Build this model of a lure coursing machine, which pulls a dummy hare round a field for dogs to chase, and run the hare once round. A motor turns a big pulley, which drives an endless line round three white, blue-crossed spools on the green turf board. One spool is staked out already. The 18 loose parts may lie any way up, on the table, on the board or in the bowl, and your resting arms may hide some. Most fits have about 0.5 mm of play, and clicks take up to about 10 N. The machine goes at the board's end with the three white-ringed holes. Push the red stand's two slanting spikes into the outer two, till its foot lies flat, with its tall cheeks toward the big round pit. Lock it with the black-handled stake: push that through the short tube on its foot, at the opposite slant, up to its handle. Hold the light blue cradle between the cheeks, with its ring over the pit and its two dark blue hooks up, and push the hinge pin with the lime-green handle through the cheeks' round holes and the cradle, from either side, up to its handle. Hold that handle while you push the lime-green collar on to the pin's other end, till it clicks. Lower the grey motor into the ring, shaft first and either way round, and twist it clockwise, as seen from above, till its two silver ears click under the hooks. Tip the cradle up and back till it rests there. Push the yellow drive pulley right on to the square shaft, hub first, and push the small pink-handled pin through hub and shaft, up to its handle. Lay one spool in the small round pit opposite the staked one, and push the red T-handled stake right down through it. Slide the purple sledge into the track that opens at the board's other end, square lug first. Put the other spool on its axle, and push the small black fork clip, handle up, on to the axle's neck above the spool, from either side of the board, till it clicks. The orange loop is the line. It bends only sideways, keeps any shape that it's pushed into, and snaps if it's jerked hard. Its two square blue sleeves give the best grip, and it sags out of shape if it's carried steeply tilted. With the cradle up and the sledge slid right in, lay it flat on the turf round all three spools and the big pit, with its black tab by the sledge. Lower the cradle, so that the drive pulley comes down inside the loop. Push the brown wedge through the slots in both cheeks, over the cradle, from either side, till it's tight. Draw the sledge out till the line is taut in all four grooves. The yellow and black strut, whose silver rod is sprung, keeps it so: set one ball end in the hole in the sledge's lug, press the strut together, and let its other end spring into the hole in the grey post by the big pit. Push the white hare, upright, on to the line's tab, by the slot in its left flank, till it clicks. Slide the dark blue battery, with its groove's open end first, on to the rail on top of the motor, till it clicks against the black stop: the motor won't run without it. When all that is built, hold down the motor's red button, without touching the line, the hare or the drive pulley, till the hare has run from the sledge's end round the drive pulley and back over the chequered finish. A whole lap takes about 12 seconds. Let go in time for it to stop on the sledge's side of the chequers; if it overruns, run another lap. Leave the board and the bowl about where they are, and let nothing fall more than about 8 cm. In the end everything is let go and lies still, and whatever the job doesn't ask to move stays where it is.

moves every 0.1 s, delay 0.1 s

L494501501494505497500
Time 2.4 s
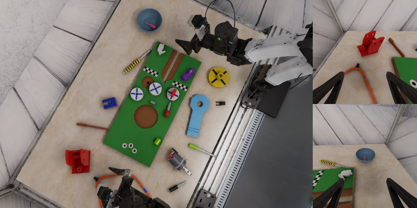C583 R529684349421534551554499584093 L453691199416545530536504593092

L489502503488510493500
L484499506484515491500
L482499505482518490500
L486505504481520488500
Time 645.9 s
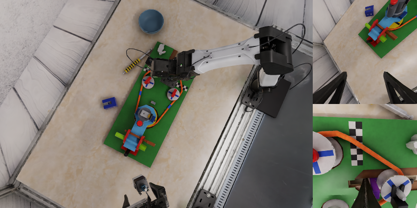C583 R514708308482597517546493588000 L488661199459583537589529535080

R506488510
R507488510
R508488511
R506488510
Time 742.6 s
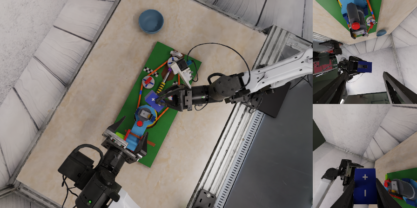C583 R501644271401498489493592539040 L486646250542547578420479556081

R487512498513504485490 L481525468488493494509
R487514497515503483490 L481526467488493493509
R488519497515503482490 L485526471489495493505
R487525497517503479490 L486524472489495493500
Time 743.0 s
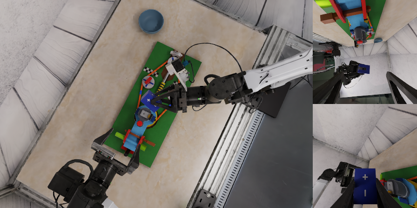C583 R498643271401508492504588547040 L478652240538551577414488550092

R487530497519503476490 L488522474490496494500
R486532497521502474490 L490517476491496495500
R487531498522502474490 L491515478492497495500
R489532499522502473490 L497511485493499496500
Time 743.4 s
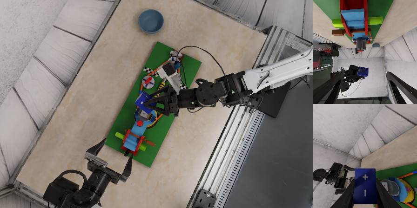C583 R494645270403525497519579558040 L472658233536553576411495545092

R491533500523501473490 L501507491495500497500
R492534501523501472490 L505505495495501498500
R494534502524500472490 L506503496496501498500
R495533502524499472490 L506503496496501498500
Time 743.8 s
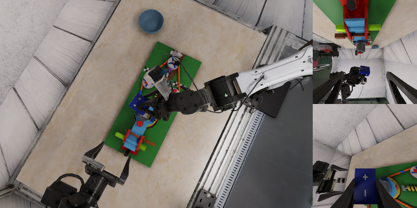C583 R489648269410544504533563570040 L470659231536554576410497544092

R496533502524499472490 L505503497496500498500
R497532503524498472490 L504502497496500498500
R498532503524498472490 L503502498497500499500
R498532503524498473490 L503501499
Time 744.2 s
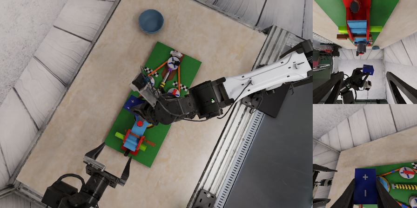C583 R484652268420559512543542580040 L471660230537556575411499545092

R497532503524497474490 L502500500
R499536503521497477490
R503539505518498479490
R506538506516498482490
